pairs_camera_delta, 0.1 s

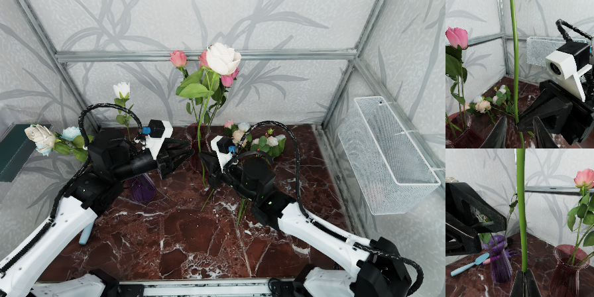R -57 19 681, -78 -50 38, 63 -56 54, 3. L -95 -1 633, 88 -30 38, 47 69 -55, 30. Camera 882, 0 -63 -78

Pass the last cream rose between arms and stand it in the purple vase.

R: rotation rx=-0.1 ry=+0.0 rz=+0.0 grip=-3 | L: position x=+20 y=-17 z=+6 rotation rx=+0.4 ry=-0.9 rz=-1.2 grip=+1
